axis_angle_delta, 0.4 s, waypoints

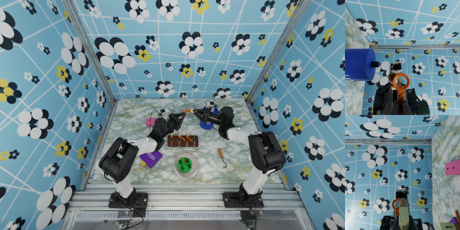R 431 -66 234, 45 89 0, -1 0 -100, 8. L 402 2 243, 70 -71 4, -2 4 100, 6. Camera -116 65 884, 62 0 -78, 0 -100 -1

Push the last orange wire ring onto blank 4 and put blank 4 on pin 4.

right position: -0.2 0.2 0.0; rotation: -0.34 -0.67 -0.66 0.4; gripper: 0.0
left position: 0.5 -1.2 -0.8; rotation: 0.57 0.70 -0.43 1.7; gripper: 0.0
